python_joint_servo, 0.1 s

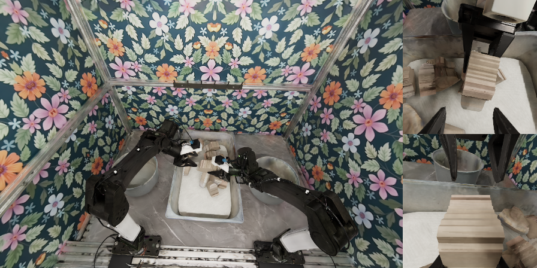R joints 31 83 47 8 -41 -32, 290 -7 199, 23 90 -37, 97 -16 20, 36. L joints -18 92 85 -57 46 62, 302 74 250, 3 -77 -64, -100 2 -6, 52. Camera -118 34 865, 69 2 -72, 4 -100 1
right.servo_j([0.533, 1.456, 0.829, 0.148, -0.715, -0.558])
right.gripper.move(0.036)
left.servo_j([-0.319, 1.607, 1.479, -0.996, 0.805, 1.076])
left.gripper.move(0.052)

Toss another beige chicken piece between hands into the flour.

right.servo_j([0.568, 1.449, 0.821, 0.147, -0.678, -0.586])
right.gripper.move(0.035)
left.servo_j([-0.292, 1.588, 1.493, -1.033, 0.741, 0.847])
left.gripper.move(0.053)
